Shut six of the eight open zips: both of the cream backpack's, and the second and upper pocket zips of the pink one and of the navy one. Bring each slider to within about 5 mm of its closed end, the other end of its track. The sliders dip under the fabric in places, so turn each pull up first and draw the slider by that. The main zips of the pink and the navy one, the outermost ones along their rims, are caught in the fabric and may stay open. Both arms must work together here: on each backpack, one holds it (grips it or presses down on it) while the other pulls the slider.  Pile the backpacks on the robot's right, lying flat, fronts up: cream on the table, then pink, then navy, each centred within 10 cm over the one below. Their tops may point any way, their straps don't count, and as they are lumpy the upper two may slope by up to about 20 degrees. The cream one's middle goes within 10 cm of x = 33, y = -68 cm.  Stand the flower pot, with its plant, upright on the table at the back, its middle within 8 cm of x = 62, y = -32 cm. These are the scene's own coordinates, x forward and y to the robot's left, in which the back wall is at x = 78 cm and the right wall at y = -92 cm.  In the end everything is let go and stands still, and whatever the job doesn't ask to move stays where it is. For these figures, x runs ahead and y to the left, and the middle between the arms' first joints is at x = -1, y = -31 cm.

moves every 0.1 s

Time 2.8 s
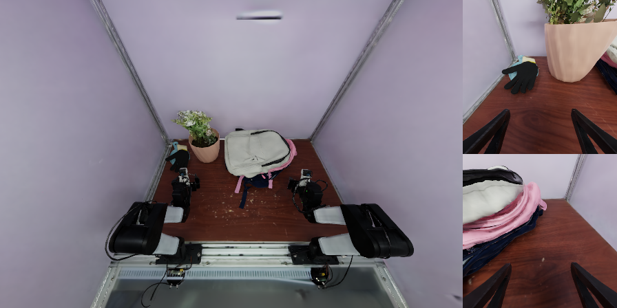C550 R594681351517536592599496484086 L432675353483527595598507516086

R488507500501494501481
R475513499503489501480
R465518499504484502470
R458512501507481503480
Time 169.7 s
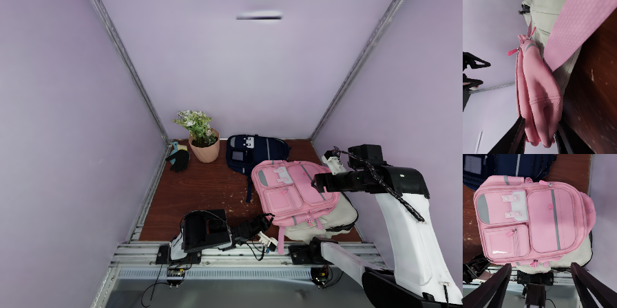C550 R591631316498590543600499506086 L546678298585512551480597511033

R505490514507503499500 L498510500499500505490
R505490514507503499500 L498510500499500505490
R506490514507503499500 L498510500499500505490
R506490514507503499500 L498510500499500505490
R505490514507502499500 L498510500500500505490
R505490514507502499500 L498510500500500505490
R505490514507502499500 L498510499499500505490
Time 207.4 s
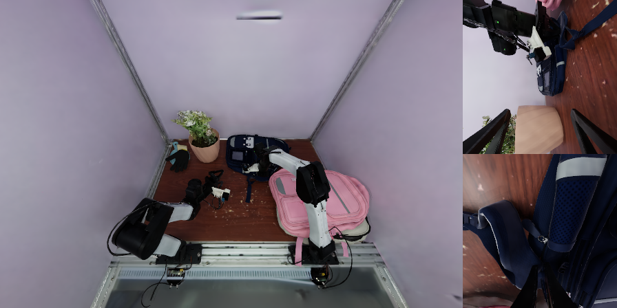C550 R542694365498599511506489599008 L484668346563521575491598481085

R512508525502499498500 L500490502504500499500
R512506528505500498500 L500490501504500499500
R512507529505500497500 L500491501503500499500
R510507528505500497500 L500491501503500498500
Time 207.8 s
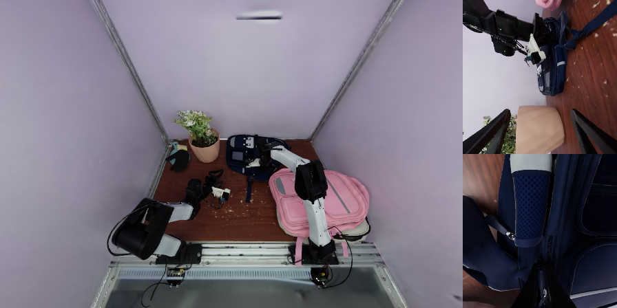C550 R543692375497598518507482598008 L484667346563520575491598481085

R509507527506500497500 L500491501503500498500
R509507526506500497500 L499491501503500498500
R509507526506500497500 L499491501503499499500
R509507528506501497500 L499491501503499499500
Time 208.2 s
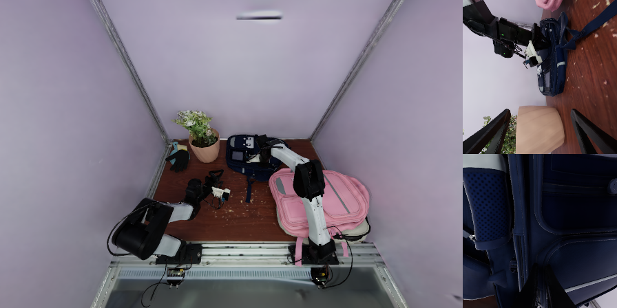C550 R544691385496596527508473596008 L484667346563520575491598481085

R509507528506501498500 L499491501503499499500
R508509518503501497500 L499492501503499499500
R507511508500500497500 L499493501503499499500
R506513500498500497500 L499494501
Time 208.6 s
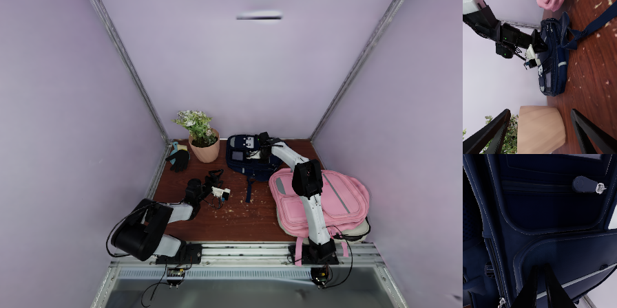C550 R545690391496594533509467594008 L484666346563519575491598482085

R505514497497500497500 L499494501
R506514484492499496500 L499494501
R507514470487499496500 L499494501
R508514457483498495500 L502498513
R509513447479498495500 L506502525502498499500
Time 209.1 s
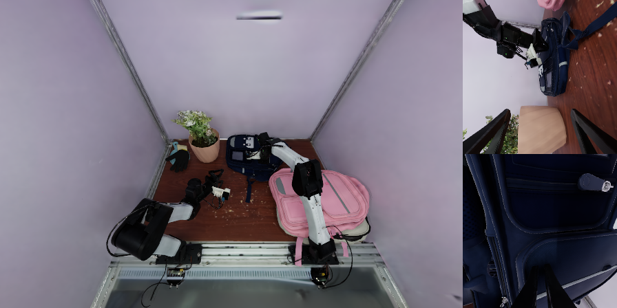C550 R546690389497595531508470595008 L484666348563519575492598483085

R511508442477498495500 L509507535502498499500
R510503440476498495500 L508511538501497499500
R509487455482498496514 L507511537501497499500
R509472469487499497514 L507510537502497499500
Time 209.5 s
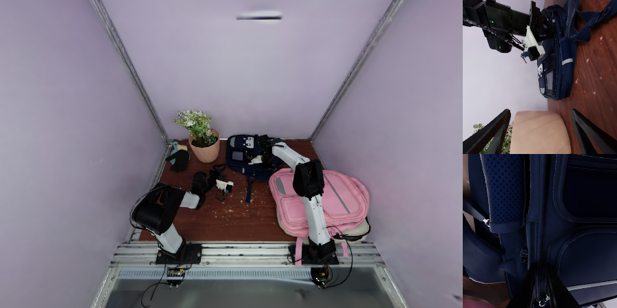C550 R548691378500599514507486599017 L488670359563519575491598483085

R513462484492500498516 L507510537501496499500
R518460493495501499509 L506512537501496499500
R531479493494503498505 L505514537500496499500
R543497493492506497500 L506516537500496499500
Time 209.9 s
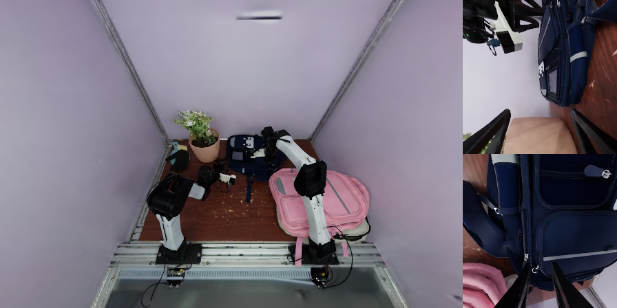C550 R552678381499599517509483598030 L492672371562517577492598484085

R549508495493508496500 L502513525499497499500
R548509499495508497500 L499510513499497500500
R536515497495506497500 L496507504498497500500
R526519496496504497500 L496507502498498500500
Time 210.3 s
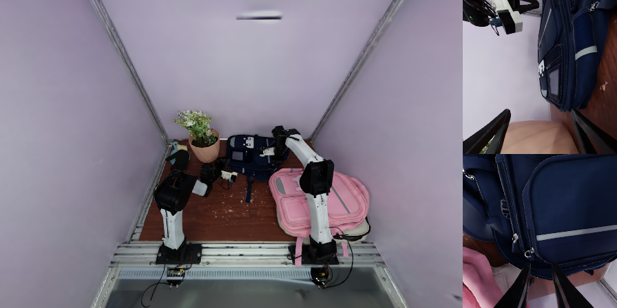C550 R566680383502599515519485597030 L493674375561517577492599485085

R514517494496501497500 L496507502
R506512493497499497500 L496507502
R503505494498499498500 L496507502
R503505492497499498500 L496507502
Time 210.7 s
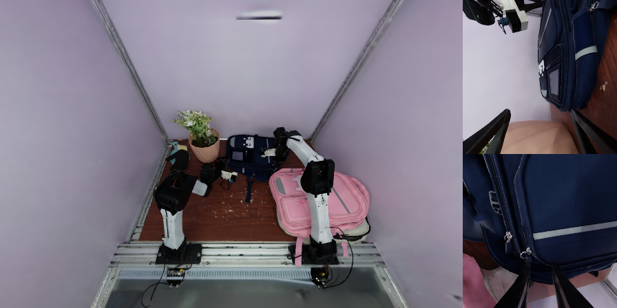C550 R568682383502599515520485597030 L493674375561517577492599485085

R503504491497499498500 L497507502
R503504491496499498500 L497507502
R503504491496499498500 L498507501
R503503491496499498500 L498507501
R503503491496499498500 L499507501
R503503491496499498500 L499507501
R503503491496499498500 L499507501
R503503491497499498500 L499506501
